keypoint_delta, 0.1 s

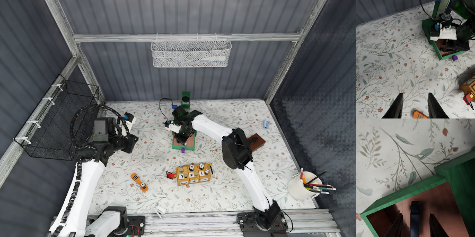R 3 842 535, -24 96 12, 49 1 87, 36. L -204 636 412, 28 71 65, 92 0 -39, 31. Camera 880, -1 77 63, 100 1 0

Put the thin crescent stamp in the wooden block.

R494511499501500506496500499 L500500500504500498496500502
